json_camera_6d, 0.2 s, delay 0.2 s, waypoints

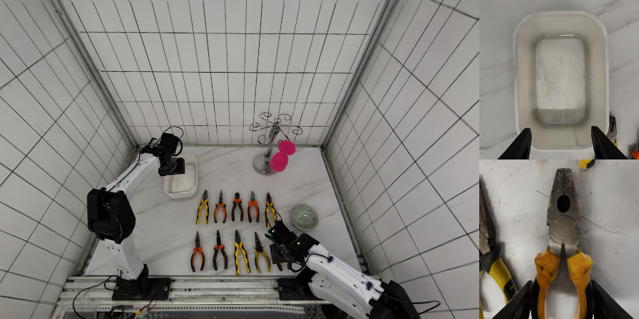R 169 381 823, -6 46 89, 99 -11 12, 59. L -294 51 931, -6 29 96, 99 -9 9, 58. Camera 899, 0 -65 -76
{"right": {"position": [0.169, 0.381, 0.823], "rotation": [-0.154, -0.883, 0.444, 0.986, -0.110, 0.123], "gripper": 0.059}, "left": {"position": [-0.294, 0.051, 0.931], "rotation": [-0.113, -0.953, 0.280, 0.992, -0.093, 0.085], "gripper": 0.058}}

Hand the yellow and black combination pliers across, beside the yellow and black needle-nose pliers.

{"right": {"position": [0.175, 0.390, 0.822], "rotation": [-0.148, -0.867, 0.476, 0.988, -0.115, 0.099], "gripper": 0.018}, "left": {"position": [-0.294, 0.051, 0.930], "rotation": [-0.116, -0.955, 0.272, 0.992, -0.097, 0.082], "gripper": 0.059}}
